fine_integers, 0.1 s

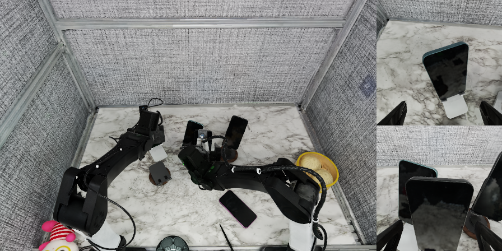R 385 -3 146, 93 -11 -36, -10 -99 4, 91. L 434 228 169, 72 16 -67, 17 -98 -5, 90. Camera -140 57 896, 64 0 -77, -1 -100 -1
38468,-320,14648,25093,-926,17238,9127,43378,22808,16920,-27638,-1986,-12157,8983

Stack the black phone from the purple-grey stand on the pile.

39825,-224,14495,25096,-907,17285,9175,43374,22805,16892,-27659,-1959,-12141,9070
